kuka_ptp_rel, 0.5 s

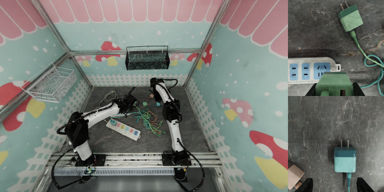R joints 15 143 140 -84 13 95, 485 -219 84, 11 -22 -97, -98 -16 -7, 57. L joints -42 108 83 -43 -17 -42, 364 58 95, 47 1 -88, 8 -100 4, 40. Camera -58 -76 795, 63 0 -77, -1 -100 0

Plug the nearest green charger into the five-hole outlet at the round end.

R: PTP_REL {A1 -0.01, A2 0.49, A3 -0.27, A4 0.55, A5 -0.23, A6 0.16}
R: GRIP(57.6)
L: PTP_REL {A1 0.11, A2 0.29, A3 0.48, A4 -0.45, A5 0.07, A6 0.37}
L: GRIP(0.0)
